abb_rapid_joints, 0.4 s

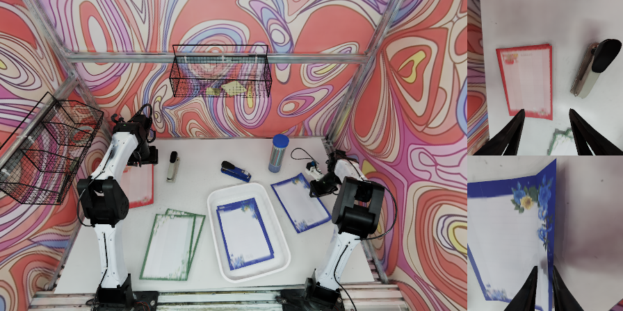R joints -19 120 87 -56 -12 -37, 387 -399 26, 10 19 -98, 33 -93 -14, 23. L joints -3 129 127 -76 -11 -11, 482 317 131, 19 18 -96, 18 -97 -14, 66. Camera -99 -41 883, 64 -1 -77, -1 -100 0
T_ROB_R: MoveAbsJ [-18.8,119.6,87.4,-56.3,-12.1,-37.4], vmax, fine, tool0;
T_ROB_R: g_MoveTo 22.8;
T_ROB_L: MoveAbsJ [-3.0,129.5,126.8,-76.3,-10.8,-10.7], vmax, fine, tool0;
T_ROB_L: g_MoveTo 65.9;

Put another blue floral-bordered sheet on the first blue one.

T_ROB_R: MoveAbsJ [-19.3,117.4,96.8,-67.9,-12.2,-37.8], vmax, fine, tool0;
T_ROB_R: g_MoveTo 62.8;
T_ROB_L: g_MoveTo 66.8;
